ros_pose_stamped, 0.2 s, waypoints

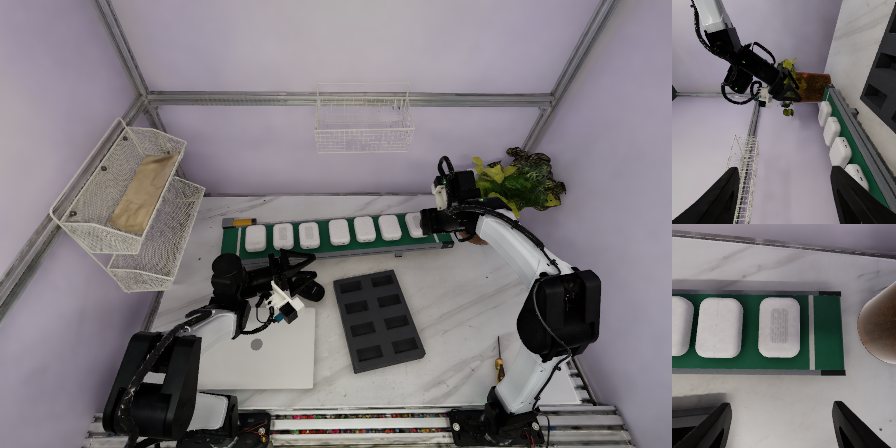R 469 -226 181, 56 6 -82, 12 -99 0, 71. L 296 114 227, 29 -96 -1, -2 0 -100, 64. Camera -119 70 887, 64 -2 -77, -2 -100 1
right_pose: {position: {x: 0.4691, y: -0.2257, z: 0.1810}, orientation: {x: -0.953, y: -0.057, z: -0.297, w: 0.016}}
right_gripper: {position: 0.0713}
left_pose: {position: {x: 0.2961, y: 0.1144, z: 0.2273}, orientation: {x: -0.111, y: 0.700, z: -0.698, w: 0.100}}
left_gripper: {position: 0.0637}

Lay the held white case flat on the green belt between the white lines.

right_pose: {position: {x: 0.4595, y: -0.2259, z: 0.1906}, orientation: {x: -0.953, y: -0.057, z: -0.295, w: 0.019}}
right_gripper: {position: 0.0718}
left_pose: {position: {x: 0.2960, y: 0.1142, z: 0.2274}, orientation: {x: -0.111, y: 0.701, z: -0.697, w: 0.100}}
left_gripper: {position: 0.0649}
